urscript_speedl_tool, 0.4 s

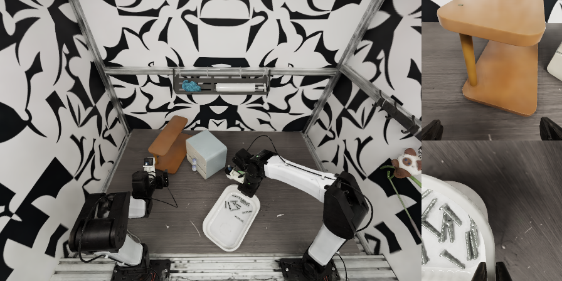R 172 721 393, 0 99 12, 59 -10 80, 7. L -244 735 499, 2 38 92, 100 -1 -2, 88. Camera 820, 2 72 69, 100 -2 0

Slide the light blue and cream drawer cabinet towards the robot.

speedl(in_tool([0.001, 0.000, -0.001, 0.00, 0.01, 0.00]), a=5) # right
rq_move(255) # right
speedl(in_tool([0.000, 0.000, 0.000, 0.00, 0.00, 0.00]), a=5) # left
rq_move(0) # left
